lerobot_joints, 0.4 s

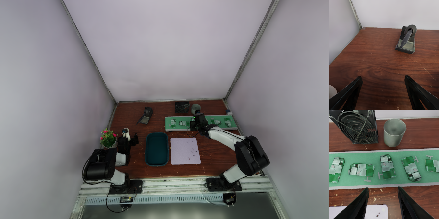R joints 23 91 53 -10 16 18, 390 -189 102, 65 -1 -76, -3 -100 -1, 56. L joints 3 87 9 56 -3 -2, 336 327 64, 91 9 -41, 10 -100 0, 86. Camera -106 35 898, 64 1 -77, -2 -100 -3
{"right_j1.pos": 23.1, "right_j2.pos": 90.6, "right_j3.pos": 52.8, "right_j4.pos": -10.4, "right_j5.pos": 16.3, "right_j6.pos": 18.3, "right_grip.pos": 65, "left_j1.pos": 3.1, "left_j2.pos": 87.0, "left_j3.pos": 9.0, "left_j4.pos": 55.5, "left_j5.pos": -3.0, "left_j6.pos": -1.6, "left_grip.pos": 100}

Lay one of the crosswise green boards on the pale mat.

{"right_j1.pos": 29.5, "right_j2.pos": 106.6, "right_j3.pos": 77.5, "right_j4.pos": -32.6, "right_j5.pos": 17.1, "right_j6.pos": 29.7, "right_grip.pos": 65, "left_j1.pos": 3.1, "left_j2.pos": 87.0, "left_j3.pos": 9.0, "left_j4.pos": 55.5, "left_j5.pos": -3.0, "left_j6.pos": -1.6, "left_grip.pos": 100}
